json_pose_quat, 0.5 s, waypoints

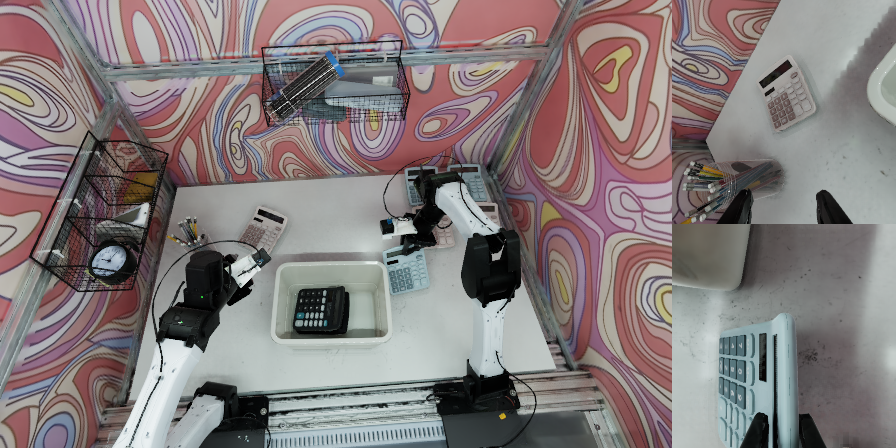R 375 -182 110, -16 38 -91, 99 11 -13, 14. L 289 245 236, 79 -14 -60, -57 -53 -63, 35. Camera -128 24 997, 56 -2 -83, -6 -100 -2
{"right": {"position": [0.375, -0.182, 0.110], "rotation": [0.194, -0.663, -0.718, -0.086], "gripper": 0.014}, "left": {"position": [0.289, 0.245, 0.236], "rotation": [0.162, -0.766, 0.459, -0.420], "gripper": 0.035}}

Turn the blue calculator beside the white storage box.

{"right": {"position": [0.375, -0.185, 0.075], "rotation": [0.218, -0.661, -0.717, -0.048], "gripper": 0.000}, "left": {"rotation": [0.162, -0.766, 0.458, -0.420], "gripper": 0.036}}
